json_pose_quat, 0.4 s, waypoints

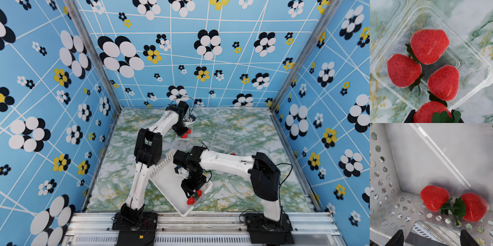R 109 41 93, -36 7 -93, 66 -68 -31, 56. L 472 106 66, 18 -8 -98, -79 -61 -10, 35. Camera -117 71 885, 63 1 -77, 0 -100 -1
{"right": {"position": [0.109, 0.041, 0.093], "rotation": [0.106, -0.904, -0.385, 0.154], "gripper": 0.056}, "left": {"position": [0.472, 0.106, 0.066], "rotation": [0.007, -0.891, 0.442, -0.099], "gripper": 0.035}}

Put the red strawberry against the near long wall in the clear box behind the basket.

{"right": {"position": [0.091, 0.050, 0.044], "rotation": [0.112, -0.904, -0.386, 0.148], "gripper": 0.057}, "left": {"position": [0.483, 0.069, 0.058], "rotation": [0.008, -0.864, 0.460, -0.203], "gripper": 0.032}}
